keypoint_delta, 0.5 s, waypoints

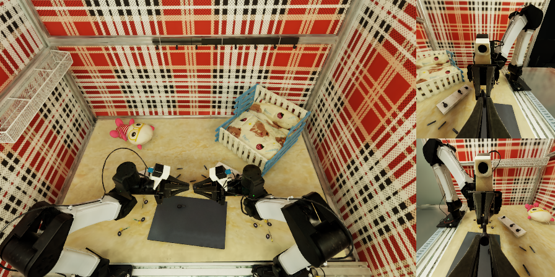R -36 686 349, -100 1 -1, -1 2 100, 14. L -80 667 346, 100 2 -1, -1 -1 -100, 4. Camera 885, 0 77 64, 100 0 0

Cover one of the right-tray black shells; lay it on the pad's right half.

R500500500500500505500500495 L501503502500500507499500498
